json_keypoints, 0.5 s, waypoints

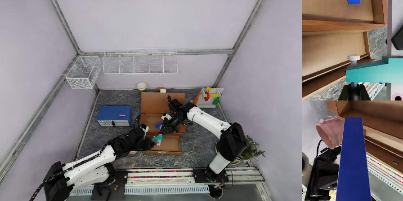R 209 -9 174, -33 70 -63, -14 -70 -70, 12. L 154 47 137, 27 -68 -68, -19 -73 66, 14. Camera -115 52 888, 63 0 -77, -1 -100 -1
{"right": {"points": [248.2, -93.1, 250.3, 211.0, 2.0, 185.2, 206.5, -20.3, 163.0]}, "left": {"points": [122.0, 129.2, 219.2, 150.6, 35.1, 148.4, 157.1, 59.7, 126.3]}}

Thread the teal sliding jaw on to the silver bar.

{"right": {"points": [248.2, -93.9, 251.3, 210.2, -2.2, 183.2, 207.3, -16.1, 169.0]}, "left": {"points": [122.7, 129.3, 221.3, 149.2, 29.8, 155.2, 158.4, 65.0, 123.5]}}
